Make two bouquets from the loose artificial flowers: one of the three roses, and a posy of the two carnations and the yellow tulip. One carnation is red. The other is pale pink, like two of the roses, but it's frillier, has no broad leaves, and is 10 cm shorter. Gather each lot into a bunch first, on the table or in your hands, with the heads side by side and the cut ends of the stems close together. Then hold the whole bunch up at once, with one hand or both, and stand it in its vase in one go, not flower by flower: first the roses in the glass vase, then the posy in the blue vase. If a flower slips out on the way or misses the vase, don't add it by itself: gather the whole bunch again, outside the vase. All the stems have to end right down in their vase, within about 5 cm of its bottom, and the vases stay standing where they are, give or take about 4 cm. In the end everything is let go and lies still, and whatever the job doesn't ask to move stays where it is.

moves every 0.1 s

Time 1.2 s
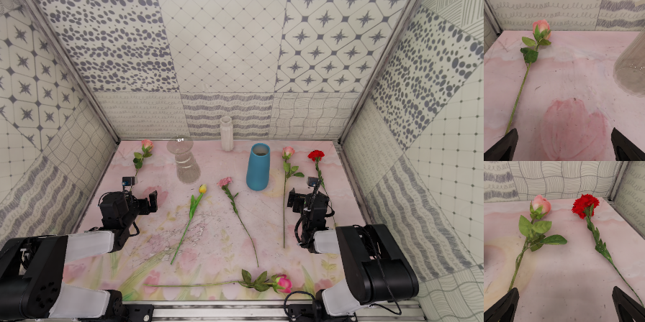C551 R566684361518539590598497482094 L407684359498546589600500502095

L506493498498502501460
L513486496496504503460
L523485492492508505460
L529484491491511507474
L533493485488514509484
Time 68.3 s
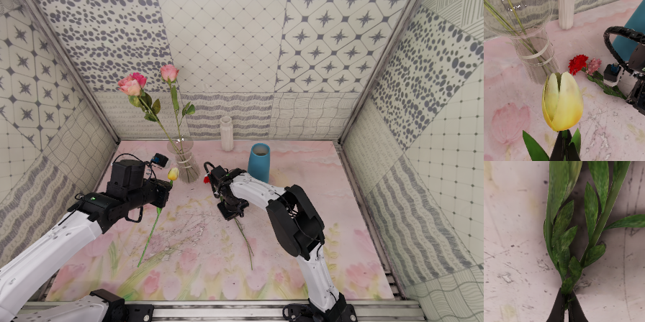C551 R494701343498600502585500553005 L444653347531568566591499459002

R504514496497500497495
R505514496498500497495
R505514496498500497495
R504514496498500498495
R505514495497500498495
R505515495497500497495
R505514495497500497495
R505515495497500497495
R505510495497500497495
R505506495497500497495
R504498496498500498495
R504490496498500498495
R504478496498500498495
R504467496498500498495
R503457498
R502450499
R503460498
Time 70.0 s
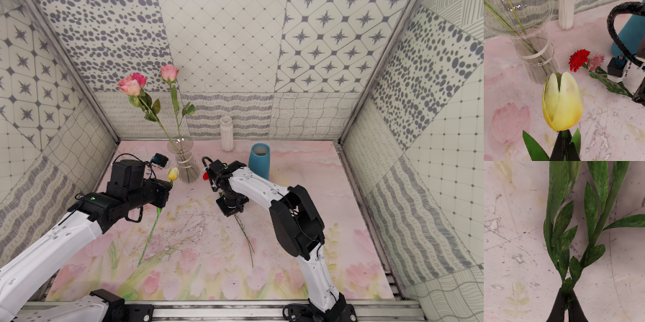C551 R494693343500600500585500553005 L444653347531568566591499459002

R504470496
R505479495
R503481497
R501481500
R500481501
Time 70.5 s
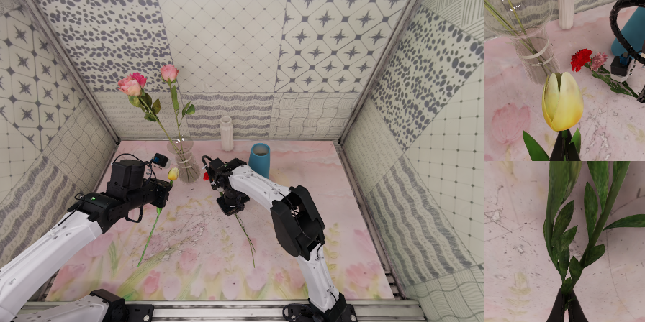C551 R496691342502600497585500553005 L444653347531568566591499459002

R499481501503500502495
R499484502503500502495
R499490502
R499498501
R500503500
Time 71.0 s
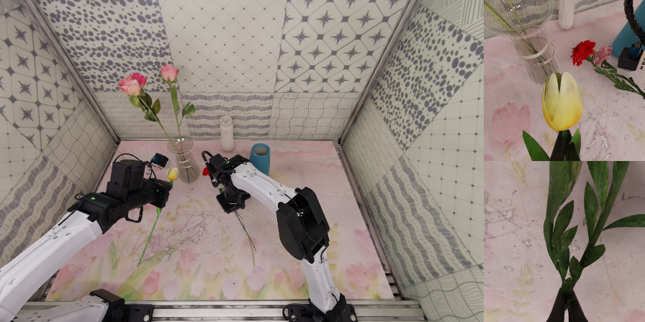C551 R495685342500600500585500553005 L444653347531568566591499459002

R500504500
R500504500
R499504500
R499504500
R500504500
R500504500
R500504500
R500504500
R500504500
R500504500
R500503500
R500503500
R500503500
R500503500
R500503500
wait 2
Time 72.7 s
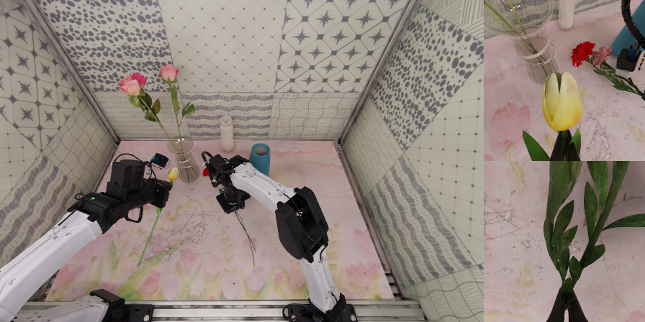C551 R495686342500600500585500553005 L444653347531568566591499459002

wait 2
R500487499500500501495 L501489502
R498474498500499502495 L502479503501501500498
R496458494500497508495 L507466506503502499498
R494447489500495513495 L511460509505503498498
R496444484501494519495 L517463510505505497498
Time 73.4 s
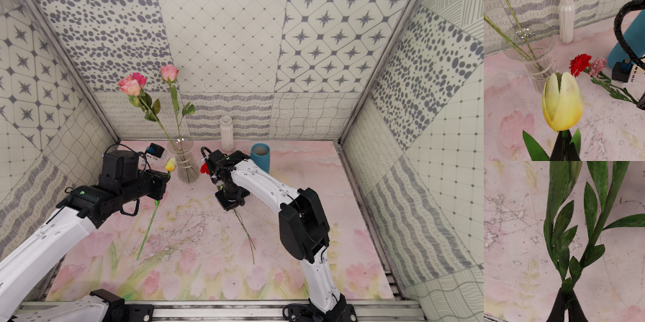C551 R494680342495600500584504555005 L445641349532563571591499459002

R496437484503494524495 L521468512505506496498
R499437492507495528495 L527472513505508495498
R501443499508496528495 L531471514507510494498
R505449512511499527495 L534468515509511493498
R508451522513501526495 L535465516511511492498
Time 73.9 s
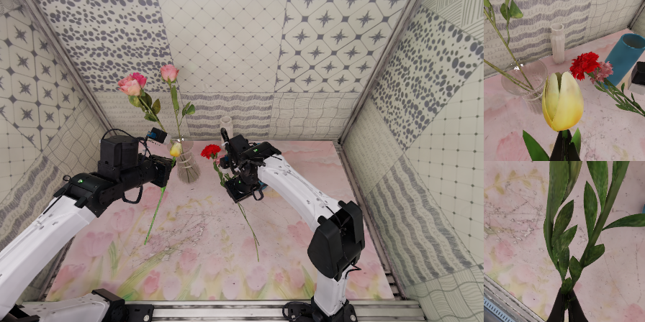C551 R498661342469595507580522556005 L452629354540555573588498453002

R512454527514503523495 L534465516512510492498
R513454528515504520495 L532467515511510493498
R513456527515504518495 L530469514511509493498
R514457525514504516495 L529470513511509493498
R517457525514505514495 L528471512511509493498
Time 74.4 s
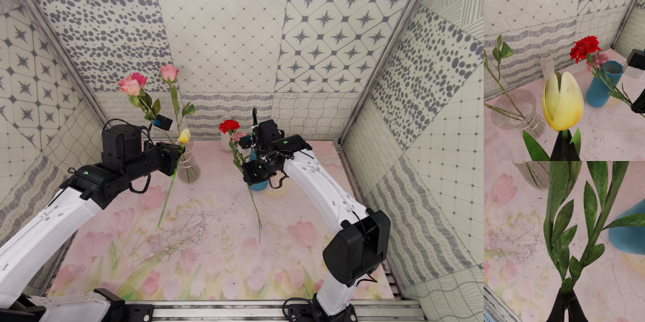C551 R507651354455586523582529550005 L460619359550543575584497446002

R519456525515506513495 L528470512511509494498
R511461517513503511495 L523476510509507495498
R512456517515503511495 L524475509509507495498
R515453518516504510495 L524474509509507495498
R520449521517505511495 L527471510510508494498
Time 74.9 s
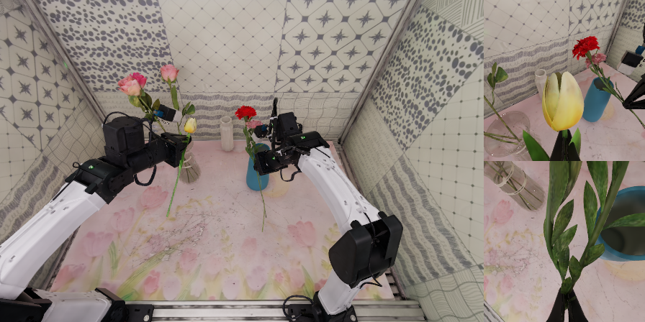C551 R516645362453581535584530544005 L465611362556534576581498442002

R516453517516504509495 L522477508508507495498
R522445519518505510495 L525473509509508494498
R528438522521506510495 L529467511511509493498
R537428523524508510495 L534460514514510492498
R544421523527510510495 L535457515515510491498
